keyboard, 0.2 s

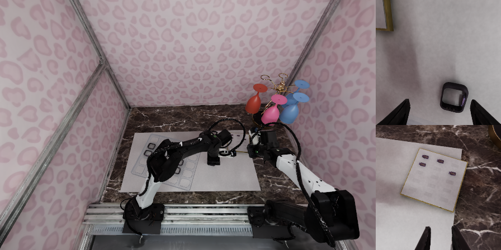R 308 779 421, -10 81 58, 98 0 17, 27. L 109 841 400, 13 98 14, -9 15 -99, 75. Camera 887, -4 79 61, 100 5 0

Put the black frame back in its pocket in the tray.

R> z3 L> d1 f4 w1 k2 e2 j2
